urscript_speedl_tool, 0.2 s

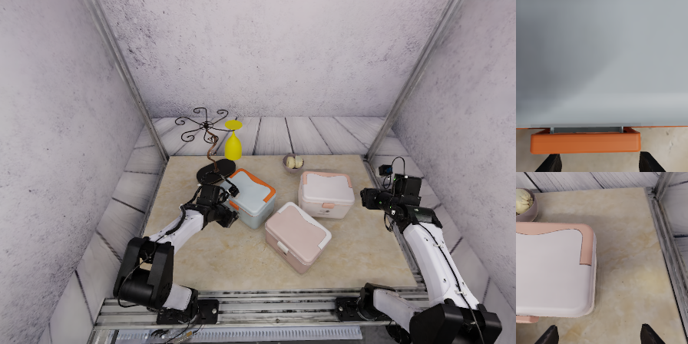R 420 655 457, 4 65 76, 100 0 -5, 62. L -107 798 453, 39 81 44, 78 -4 -62, 55. Camera 900, 1 76 65, 100 -1 0

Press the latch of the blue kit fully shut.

speedl(in_tool([0.000, 0.000, 0.000, 0.00, 0.00, 0.00]), a=5) # right
rq_move(81) # right
speedl(in_tool([0.002, -0.002, -0.002, 0.01, -0.01, -0.02]), a=5) # left
rq_move(103) # left
